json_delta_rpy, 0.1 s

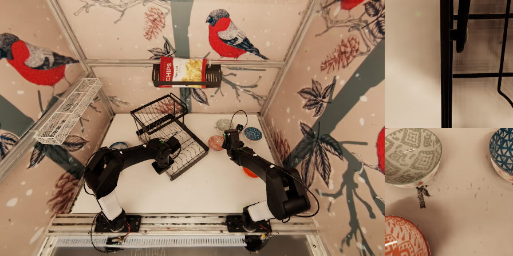R 391 -271 129, 76 -24 -61, -37 -93 -9, 40. L 255 119 50, 9 9 -99, 65 -76 -2, 3. Camera -139 -32 861, 65 -1 -76, 0 -100 1

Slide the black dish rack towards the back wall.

{"right": {"position": {"x": 0.9, "y": 10.8, "z": 0.8}, "rotation": {"roll": 1.1, "pitch": 3.0, "yaw": -0.2}}, "left": {"position": {"x": 9.2, "y": -1.1, "z": 0.3}, "rotation": {"roll": -0.1, "pitch": -0.1, "yaw": 1.4}, "grip": 0.00}}
